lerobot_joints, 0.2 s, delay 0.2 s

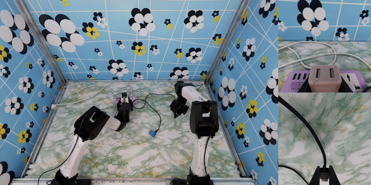R joints 3 124 97 -66 -2 37, 400 -277 46, -6 3 -100, -57 -82 0, 14. L joints -35 136 70 54 -38 -8, 522 61 57, 98 5 -18, 5 -100 -1, 41. Camera -123 -45 893, 64 1 -77, 1 -100 -1
{"right_j1.pos": 2.8, "right_j2.pos": 123.9, "right_j3.pos": 97.3, "right_j4.pos": -66.3, "right_j5.pos": -2.1, "right_j6.pos": 37.4, "right_grip.pos": 15, "left_j1.pos": -35.5, "left_j2.pos": 136.4, "left_j3.pos": 70.3, "left_j4.pos": 53.9, "left_j5.pos": -37.9, "left_j6.pos": -7.5, "left_grip.pos": 45}

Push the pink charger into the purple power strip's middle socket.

{"right_j1.pos": 2.8, "right_j2.pos": 123.9, "right_j3.pos": 97.3, "right_j4.pos": -66.3, "right_j5.pos": -2.1, "right_j6.pos": 37.4, "right_grip.pos": 0, "left_j1.pos": -35.4, "left_j2.pos": 136.9, "left_j3.pos": 69.2, "left_j4.pos": 48.1, "left_j5.pos": -37.1, "left_j6.pos": -7.4, "left_grip.pos": 0}
